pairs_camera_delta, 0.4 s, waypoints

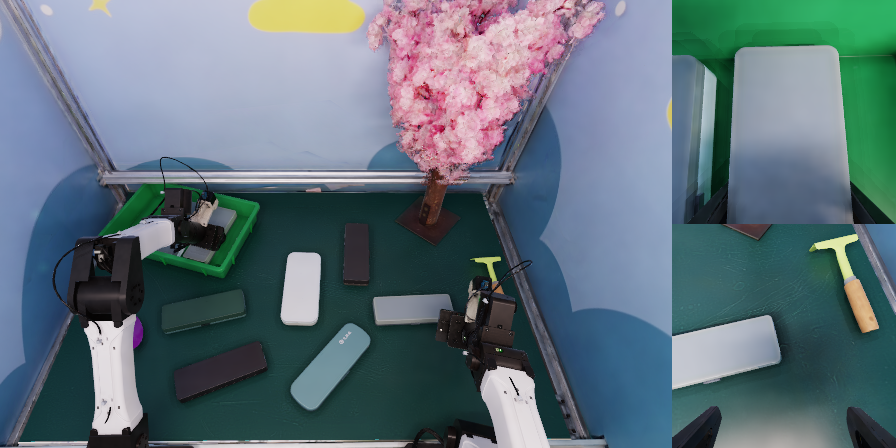R 285 217 858, 12 -2 99, 98 15 -11, 92. L -352 32 1109, 15 9 98, 96 23 -17, 70. Camera 891, 2 -65 -76

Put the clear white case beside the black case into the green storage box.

R: position x=+0 y=+0 z=+0 rotation rx=-0.1 ry=-0.1 rz=+0.0 | L: position x=+0 y=+1 z=-13 rotation rx=-1.2 ry=+0.1 rz=+0.0 grip=+9
